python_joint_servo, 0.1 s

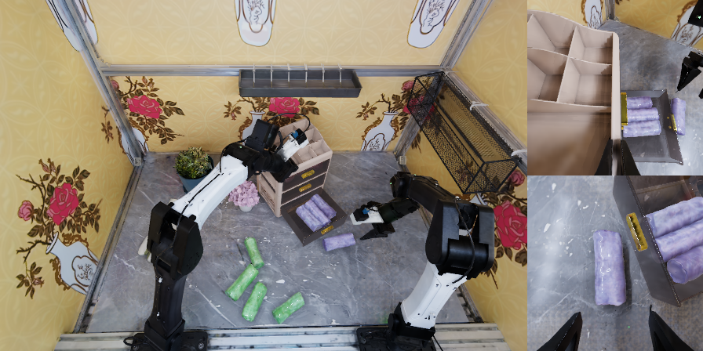R joints -11 106 72 -63 -34 -116, 313 -271 89, 0 57 -82, 98 18 12, 60. L joints -33 117 113 -39 22 19, 432 -48 259, 38 -68 -63, -88 -48 0, 8. Camera -140 63 885, 65 -2 -76, -2 -100 1
right.servo_j([-0.187, 1.849, 1.254, -1.108, -0.600, -2.022])
right.gripper.move(0.060)
left.servo_j([-0.568, 2.036, 1.964, -0.674, 0.382, 0.323])
left.gripper.move(0.008)

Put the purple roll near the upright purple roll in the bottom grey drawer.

right.servo_j([-0.178, 1.857, 1.239, -1.090, -0.627, -2.038])
right.gripper.move(0.062)
left.servo_j([-0.569, 2.045, 1.962, -0.649, 0.349, 0.291])
left.gripper.move(0.000)
